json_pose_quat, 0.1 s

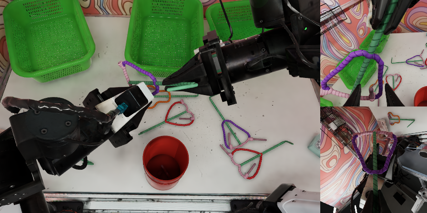R 183 -16 381, -8 90 -43, -56 -40 -73, 7. L 198 40 308, 70 -67 -25, -70 -58 -41, 33. Camera -16 15 690, 45 -3 -89, -1 -100 3
{"right": {"position": [0.183, -0.016, 0.381], "rotation": [0.500, -0.814, 0.228, 0.191], "gripper": 0.007}, "left": {"position": [0.198, 0.040, 0.308], "rotation": [0.101, 0.649, -0.448, 0.606], "gripper": 0.033}}

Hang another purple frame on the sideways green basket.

{"right": {"gripper": 0.005}, "left": {"position": [0.198, 0.042, 0.309], "rotation": [0.098, 0.650, -0.448, 0.605], "gripper": 0.034}}
